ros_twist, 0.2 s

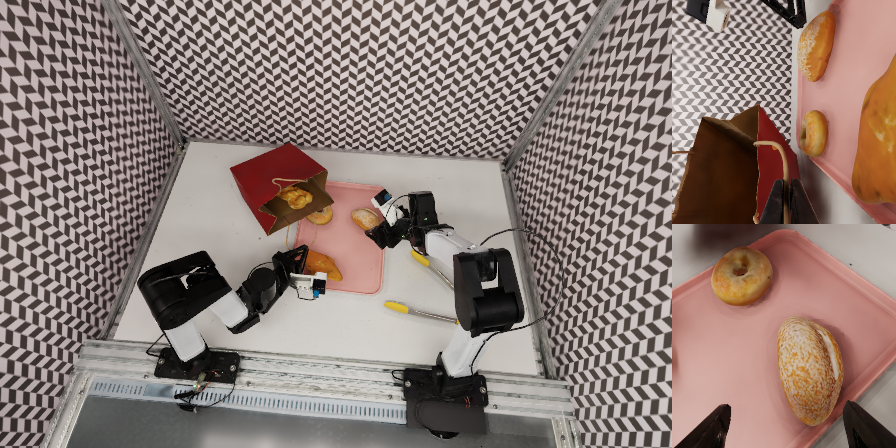R 404 -126 78, 44 60 -66, 76 -64 -7, 76. L 295 71 106, 88 -45 -15, -18 -3 -98, 3. Camera -130 -41 975, 51 3 -86, 8 -100 1

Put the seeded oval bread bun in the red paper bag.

right_twist: {linear: {x: 0.005, y: -0.027, z: -0.026}, angular: {x: 0.04, y: -0.06, z: 0.07}}
right_gripper: {position: 0.077}
left_twist: {linear: {x: 0.000, y: 0.000, z: 0.000}, angular: {x: 0.00, y: 0.00, z: 0.00}}
left_gripper: {position: 0.001}
